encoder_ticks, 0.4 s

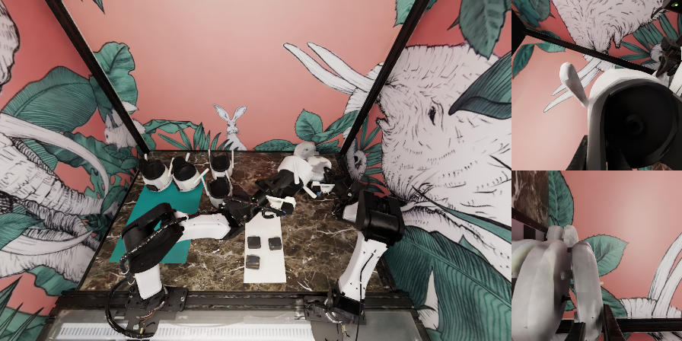R joints -15 125 54 76 -41 -90, 516 -334 129, 91 42 4, -6 2 100, 15. L joints -52 109 58 63 -8 77, 348 -110 266, 69 -69 22, -4 -34 -94, 17. Camera -56 -34 795, 64 3 -77, 6 -100 1
1876,3473,2658,2909,1578,1026,15,1457,3285,2709,2770,1962,2921,17

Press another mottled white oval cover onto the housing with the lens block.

1849,3352,2717,2725,1541,1079,0,1457,3285,2709,2770,1962,2921,0
